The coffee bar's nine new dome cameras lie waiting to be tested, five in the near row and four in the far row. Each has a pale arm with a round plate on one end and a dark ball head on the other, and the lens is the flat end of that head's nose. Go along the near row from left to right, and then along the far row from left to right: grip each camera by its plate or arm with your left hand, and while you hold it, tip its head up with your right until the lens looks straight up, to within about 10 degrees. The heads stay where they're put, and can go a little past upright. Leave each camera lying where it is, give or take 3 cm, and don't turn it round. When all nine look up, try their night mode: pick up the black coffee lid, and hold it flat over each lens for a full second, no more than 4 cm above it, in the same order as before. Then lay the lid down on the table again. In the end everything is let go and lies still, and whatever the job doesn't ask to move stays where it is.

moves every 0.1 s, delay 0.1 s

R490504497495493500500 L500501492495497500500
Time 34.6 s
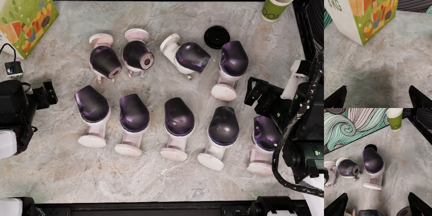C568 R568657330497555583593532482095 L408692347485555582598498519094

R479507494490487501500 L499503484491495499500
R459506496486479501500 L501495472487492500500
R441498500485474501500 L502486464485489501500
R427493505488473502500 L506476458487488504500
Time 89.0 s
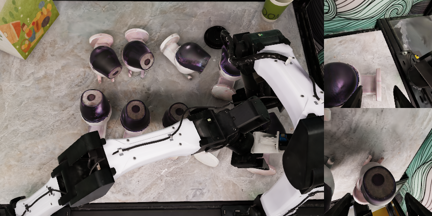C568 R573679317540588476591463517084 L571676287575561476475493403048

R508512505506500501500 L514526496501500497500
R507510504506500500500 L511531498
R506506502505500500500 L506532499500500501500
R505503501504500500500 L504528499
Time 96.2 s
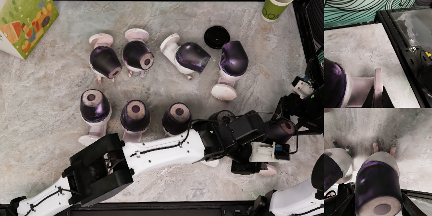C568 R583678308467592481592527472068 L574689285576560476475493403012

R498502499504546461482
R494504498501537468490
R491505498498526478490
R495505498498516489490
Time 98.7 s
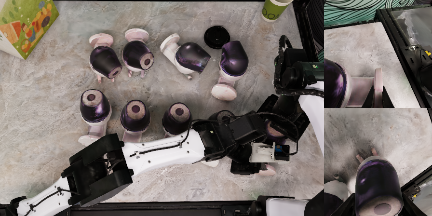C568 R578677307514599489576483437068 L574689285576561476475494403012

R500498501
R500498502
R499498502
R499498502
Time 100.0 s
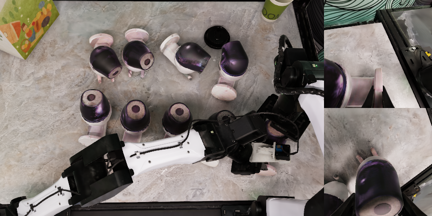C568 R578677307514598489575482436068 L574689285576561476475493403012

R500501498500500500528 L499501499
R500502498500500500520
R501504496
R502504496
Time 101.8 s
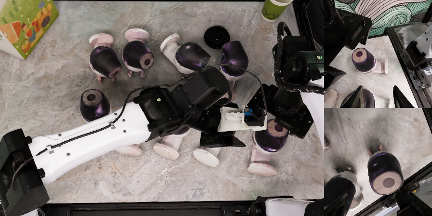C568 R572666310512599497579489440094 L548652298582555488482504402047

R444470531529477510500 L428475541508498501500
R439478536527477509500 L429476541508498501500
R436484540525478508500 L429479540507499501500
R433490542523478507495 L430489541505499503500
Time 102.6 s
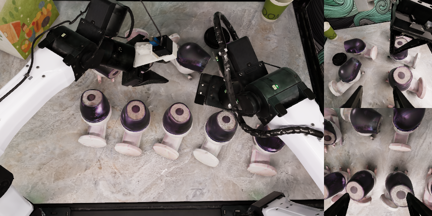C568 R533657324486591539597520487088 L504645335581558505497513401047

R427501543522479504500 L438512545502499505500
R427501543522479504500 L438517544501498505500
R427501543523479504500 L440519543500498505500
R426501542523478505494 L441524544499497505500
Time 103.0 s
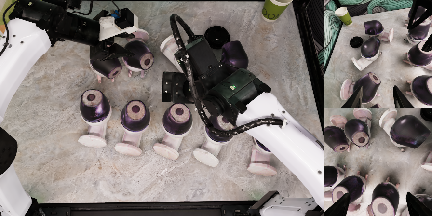C568 R512660331474584548596523512088 L483650355578561512504515401047

R424500540524476505494 L443528544498497506500
R424500540526475505495 L445536541496495507500
R422498539528472506500 L447540540495494507500
R427499536528471506500 L453547537493492507500
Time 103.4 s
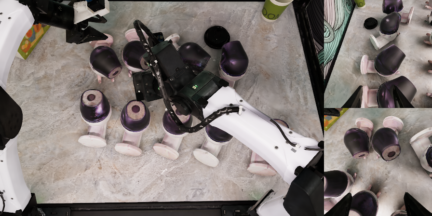C568 R492667339462576553591520537081 L464661374575564518511515402047

R432502534529471505500 L458551536491491508500
R450504526522478504500 L474543523492493507500
R464507519515485502500 L487533512493496505500
R477499513510491503500 L495515499495498504500
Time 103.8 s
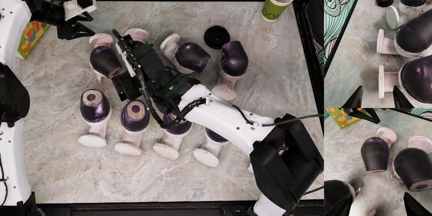C568 R478674346450567554579511560081 L452678387570568521519510402047

R482494510508494503500 L497500498498499503500
R485492508506496504500 L498496497498499503500
R486493508505497504500 L498495497498499502500
R486493507505497504500 L498497496498499502500
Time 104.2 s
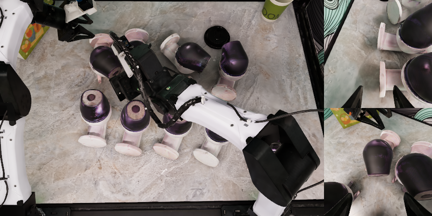C568 R476675347448566555577508564081 L451680388569569521520509402047

R487494507504497504500 L498501494496499502500
R488494506504498503500 L498502494497499502500
R491494505503499503500 L499500495497500502500
R495494503502499502500 L499499497
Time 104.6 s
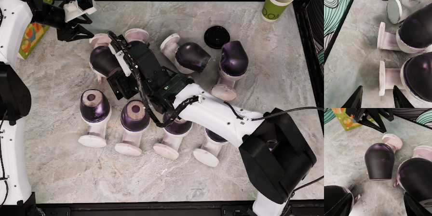C568 R474674348445563555575508565081 L451680387568570520520508402047

R498497501 L500498498
hold
L501502500
R502501500 L501502501
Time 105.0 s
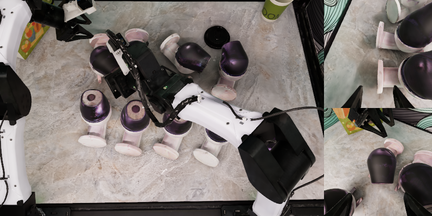C568 R472673349444561556575508566081 L451679386568571519520507402047

R501501500 L501502501
R502502500
R501502500
R501502500
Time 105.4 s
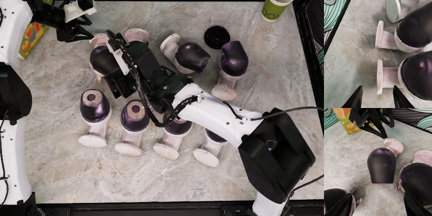C568 R472673349444561556575508566080 L451680386568571518520506402047

L500498501
R501502500
hold
hold
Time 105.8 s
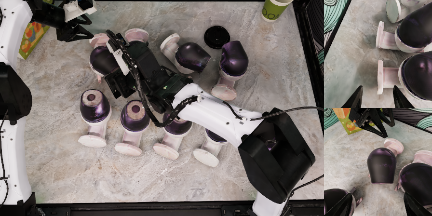C568 R472673349444561556575508566080 L451679386568571519520507402047

hold
L508500504504501498500
L516501507508501497500
L517518506505501498500
L515524504502500499500
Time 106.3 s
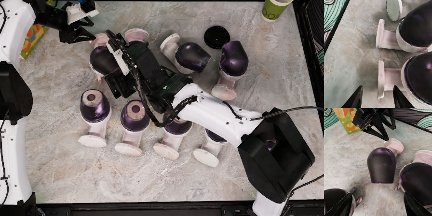C568 R472673349444561556575508566080 L454687386568571517518505402047

L509511506503499499500
L503508505501498499500
L499505503
L498504501
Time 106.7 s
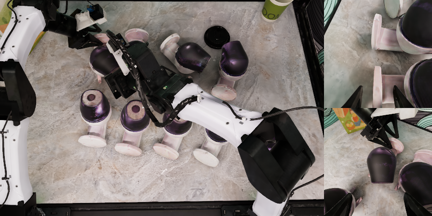C568 R473673348444562555575508566080 L456689387568571518517508402047

L498504500
L498504499498498499500
L498504499498498499500
L498504499498498499500
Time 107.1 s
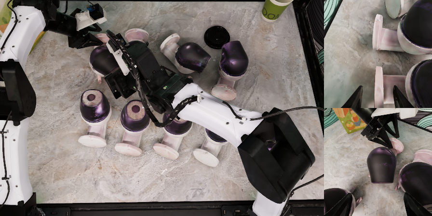C568 R473673349444562555575508566080 L456690387568571518518508402047

L499503499
hold
hold
L501497500
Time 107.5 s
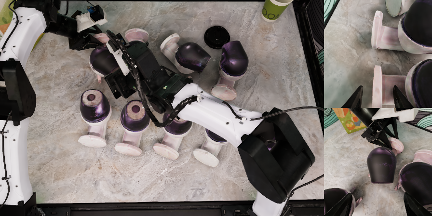C568 R473673349444562555575508566080 L456691387568571518519506402047

L501497500
L501497500
L500497500
L500497500
L500497500
L501497499
L501497500501501500460
L500497500501501500460
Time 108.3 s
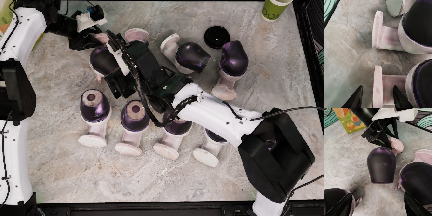C568 R473673349444562555575508566080 L456691387568571518519506402037

L500487501504500500474
L499479501506499499489
L499483497505499499489
L498487494504499500489
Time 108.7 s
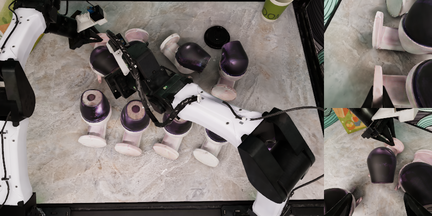C568 R473673349444562555575508566080 L456691387569570519519508402012

L499494491500499500490
L499501488497499500490
L499501490497499500490
L499501491496499500490
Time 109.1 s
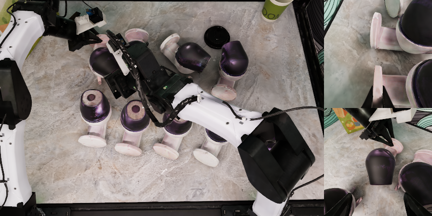C568 R473673349444562555575508566080 L456690386569569521520511402012

L499501491496499500490
L499501491496499501490
L499501492496499501490
L499501492496500501490
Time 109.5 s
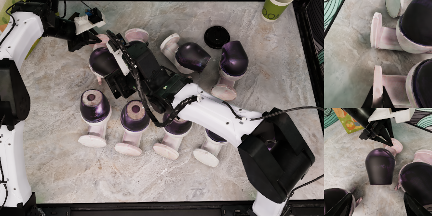C568 R473673349444562555575508566080 L456690386569569522520511403012

L498501492496500501490
L499501492496500501490
L499501493496500501490
L500500495
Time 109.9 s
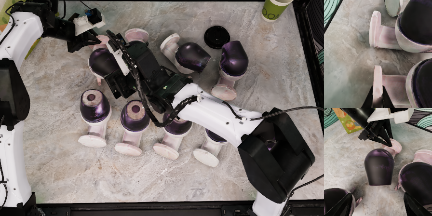C568 R473673349444562555575508566080 L455691384569570521521508403012

L500499497
L501498500
L501498500
L501498500
L501498500
L501498500
L501498500
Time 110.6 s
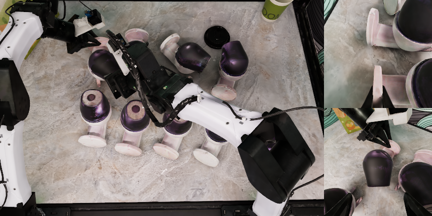C568 R473673349444562555575508566080 L455691383568571519520507402012

L501498501
L501498501
L501498501
L501498502
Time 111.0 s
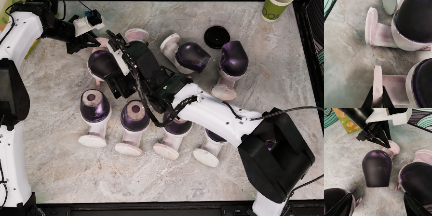C568 R473673349444562555575508566080 L455691383568571519520506402012

L501498503
L501498503
R495504506499499502500 L501498503
R489509513498498505500 L501498503
R484518514499498504500 L501498503
R483524512500499503500 L501498503
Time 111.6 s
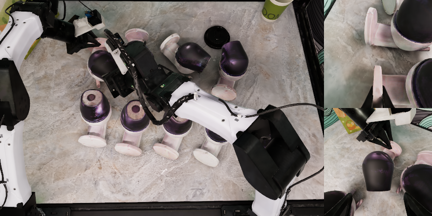C568 R470675350443562554574510567080 L455691383568571518520506402012

R485524509 L501498503
R485521508 L501498503
R488515507501500503500 L501498503
R490511505501500502500 L501498503
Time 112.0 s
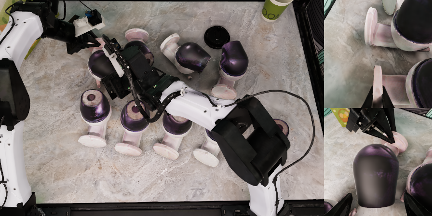C568 R468688353444564553574510567080 L455691383568571518520505402012

R492503503 L499498504
R493498502 L499498504
R494495501 L498498504
R494495500 L499498503
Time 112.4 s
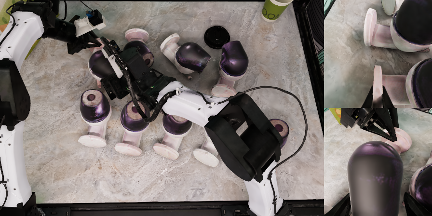C568 R467689354444564552574510567080 L456691383568571518520505402012

R495497500 L499499502
R496497499 L499499502
R496498499
R498499500
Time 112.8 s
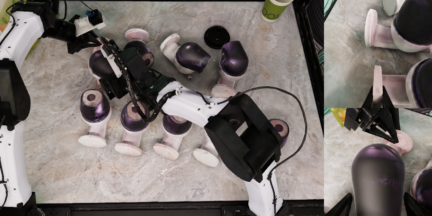C568 R466688354443563553574510567080 L456691383568571518520506402012

hold
hold
hold
hold
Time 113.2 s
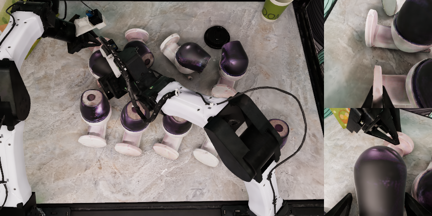C568 R465688354442562553573511567080 L456691383568571519520506402012

R505502499498500501468
R509503498496499502468
R513511490488500494484
R516521481481501487486
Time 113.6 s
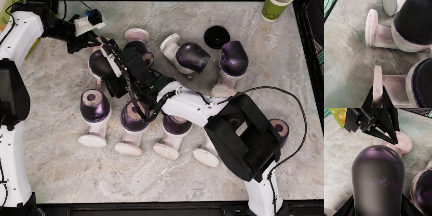C568 R466688354443562553574511567064 L455691383568571519520506402012

R520519477472506480486
R524518473466511475486
R520512477465518476490
R516508480467522479490
